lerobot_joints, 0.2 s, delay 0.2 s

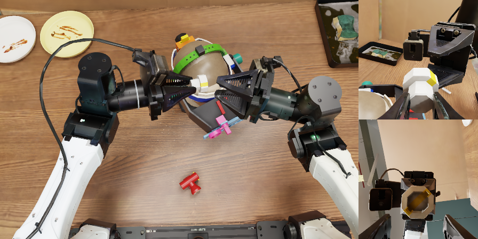R joints 10 69 41 30 -62 102, 297 -46 322, 31 95 2, -16 8 -98, 47. L joints -13 76 57 3 65 4, 304 22 327, 19 -98 -11, -96 -21 17, 21. Camera 36 34 888, 33 1 -94, -3 -100 -3
{"right_j1.pos": 9.9, "right_j2.pos": 69.4, "right_j3.pos": 41.2, "right_j4.pos": 29.7, "right_j5.pos": -61.7, "right_j6.pos": 102.4, "right_grip.pos": 50, "left_j1.pos": -12.6, "left_j2.pos": 75.7, "left_j3.pos": 57.0, "left_j4.pos": 3.0, "left_j5.pos": 64.6, "left_j6.pos": 4.3, "left_grip.pos": 23}

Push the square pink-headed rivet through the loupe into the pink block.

{"right_j1.pos": 9.8, "right_j2.pos": 68.6, "right_j3.pos": 40.9, "right_j4.pos": 28.6, "right_j5.pos": -61.6, "right_j6.pos": 102.7, "right_grip.pos": 51, "left_j1.pos": -12.6, "left_j2.pos": 75.7, "left_j3.pos": 57.0, "left_j4.pos": 3.0, "left_j5.pos": 64.7, "left_j6.pos": 4.3, "left_grip.pos": 0}
